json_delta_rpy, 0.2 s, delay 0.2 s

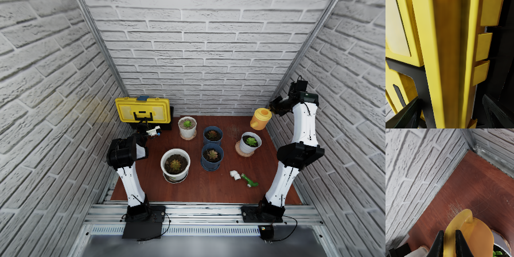R 527 -430 295, 63 0 -77, -62 -59 -51, 17. L 527 389 160, 99 -2 15, 15 0 -99, 71. Camera -52 65 802, 63 -1 -78, 0 -100 1

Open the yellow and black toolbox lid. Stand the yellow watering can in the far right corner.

{"right": {"position": {"x": 1.3, "y": -2.9, "z": -50.3}, "rotation": {"roll": 5.2, "pitch": 4.7, "yaw": -10.8}, "grip": 0.00}, "left": {"grip": 0.74}}
